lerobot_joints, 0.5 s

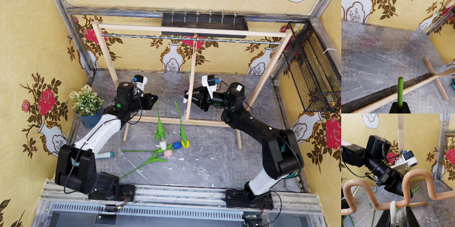R joints 21 95 58 46 -63 13, 338 -10 315, 10 99 6, 99 -10 -6, 18. L joints -14 78 53 -5 26 -23, 378 133 228, 65 -62 -45, -35 -76 54, 4. Camera -175 40 981, 53 2 -85, 5 -100 1
{"right_j1.pos": 21.4, "right_j2.pos": 95.0, "right_j3.pos": 58.2, "right_j4.pos": 46.3, "right_j5.pos": -63.3, "right_j6.pos": 12.8, "right_grip.pos": 19, "left_j1.pos": -14.1, "left_j2.pos": 77.9, "left_j3.pos": 53.3, "left_j4.pos": -5.1, "left_j5.pos": 26.0, "left_j6.pos": -23.1, "left_grip.pos": 5}

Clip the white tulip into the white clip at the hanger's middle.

{"right_j1.pos": 22.9, "right_j2.pos": 96.5, "right_j3.pos": 54.3, "right_j4.pos": 56.4, "right_j5.pos": -57.6, "right_j6.pos": 17.5, "right_grip.pos": 0, "left_j1.pos": -15.9, "left_j2.pos": 80.2, "left_j3.pos": 45.7, "left_j4.pos": 32.7, "left_j5.pos": 33.1, "left_j6.pos": -20.9, "left_grip.pos": 0}
